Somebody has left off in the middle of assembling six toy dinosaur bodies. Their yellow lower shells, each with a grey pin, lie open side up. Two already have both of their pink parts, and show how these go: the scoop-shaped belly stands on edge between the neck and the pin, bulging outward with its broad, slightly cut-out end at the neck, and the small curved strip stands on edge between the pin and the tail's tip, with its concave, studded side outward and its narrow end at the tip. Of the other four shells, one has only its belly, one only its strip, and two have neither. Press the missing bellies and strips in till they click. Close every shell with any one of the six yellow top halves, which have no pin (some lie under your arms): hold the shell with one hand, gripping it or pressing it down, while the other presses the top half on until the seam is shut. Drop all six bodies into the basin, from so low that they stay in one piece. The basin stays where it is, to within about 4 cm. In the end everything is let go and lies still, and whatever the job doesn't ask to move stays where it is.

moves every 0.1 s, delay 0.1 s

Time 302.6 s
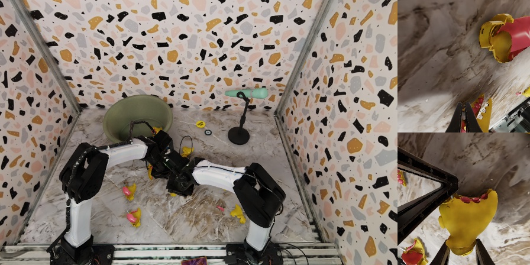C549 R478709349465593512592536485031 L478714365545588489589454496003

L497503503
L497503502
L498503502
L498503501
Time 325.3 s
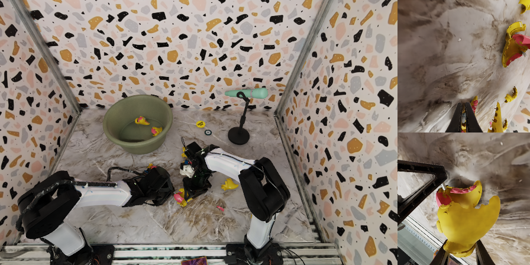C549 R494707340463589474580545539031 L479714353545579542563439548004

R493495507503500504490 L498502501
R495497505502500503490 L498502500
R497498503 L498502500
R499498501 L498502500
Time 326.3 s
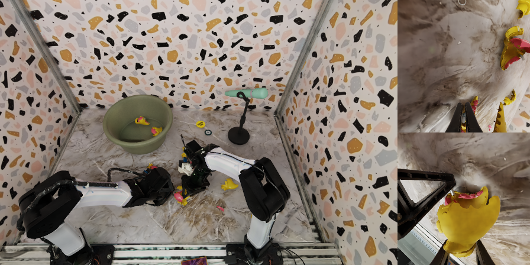C549 R491706343459588477579547540031 L479714353543579544562439549004

R500508492503500502490 L499502499
R501508492 L499501499
R501507494500500500490 L499501499
R501504497 L499501499
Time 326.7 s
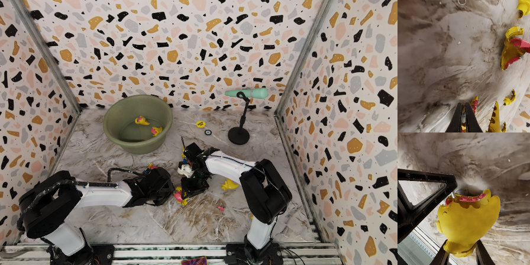C549 R490708342457588479578548541031 L479714353543579544562439549004

R502503497 L499501499
R502503496 L499501499
R502503495 L499501499
R503503495 L499501499
R502503496 L499501498
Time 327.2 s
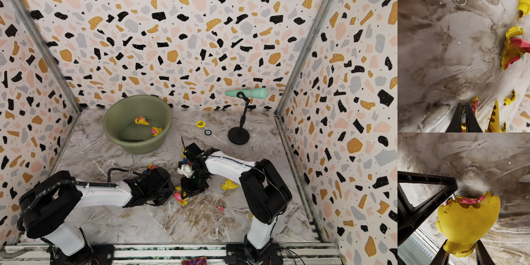C549 R490708342457588479578548541031 L479714353543579544562439549004

R502501497 L499501499
L499501499
L499501499
L499501499
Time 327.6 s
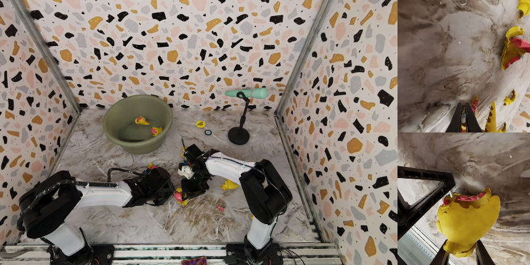C549 R491709341457588479578548541031 L479714353543579544562439549004

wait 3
R499502500
R498503500
R496506499500499500490
R496508499499498500490
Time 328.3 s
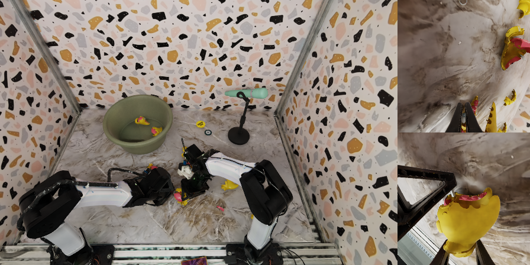C549 R490708341457588479578548541031 L479714353543579544562439549004

R496512499498498499490
R496516499497498498490
R496520498496498498490
R496520498496498497490
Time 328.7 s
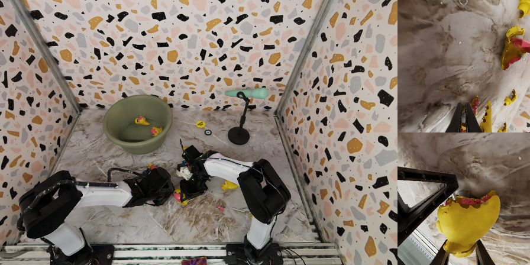C549 R489710340458588478577548542031 L479714353543579544562439549004

R497517498496498498490
R499515499497498498490
R499513499497498498490
R500512500498498498490
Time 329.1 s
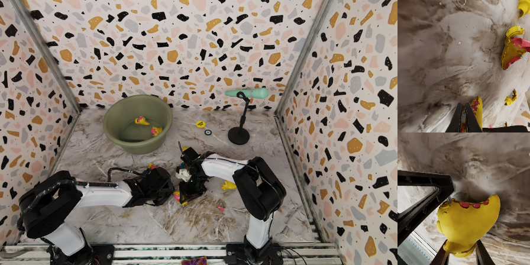C549 R489713340458588475577548541031 L479714353543579544563439548004

R500512500498498498490
R500511500498498498490
R500511500498498498490
R500511500498498498490
R500511500
